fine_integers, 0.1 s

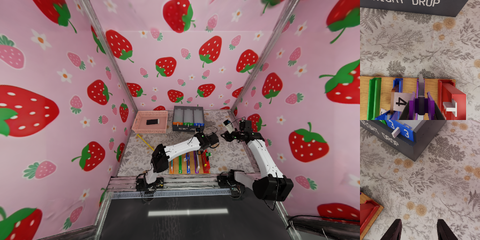R 290 -275 204, 56 32 -76, 50 -87 0, 45. L 226 -57 172, 47 0 -88, 2 -100 1, 22. Camera -119 87 893, 63 -2 -77, -3 -100 0
29010,-27515,20432,-26976,-7188,-9869,4515,22563,-5657,17207,30483,341,7552,2248

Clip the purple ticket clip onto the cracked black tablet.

28997,-27495,20424,-26955,-7194,-9864,4594,22269,-5667,16020,30799,215,7362,1522
